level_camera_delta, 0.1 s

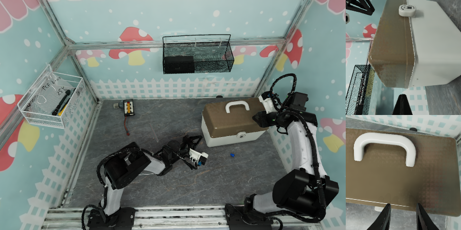R 400 626 483, -19 74 65, 97 3 25, 30. L 131 731 433, 79 3 61, -3 100 -2, 0. Camera 884, 0 78 62, 100 1 0

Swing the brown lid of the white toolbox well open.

R493489537496505496499 L500500500500500500500
